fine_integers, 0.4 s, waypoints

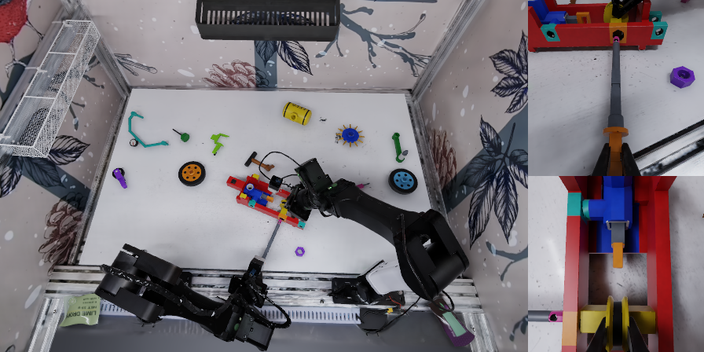R 238 -76 55, 19 47 -86, 93 -38 0, 16. L 46 8 32, 80 -32 -50, -38 -93 -2, 10. Camera -100 -22 908, 45 3 -89, 4 -100 -1
23832,-7589,5466,-23086,-15484,-6272,1560,4647,832,3163,25309,-5144,14639,969

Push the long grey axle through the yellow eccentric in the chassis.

23564,-7777,5374,-23158,-15506,-6096,0,5484,123,3351,25223,-5048,14735,0
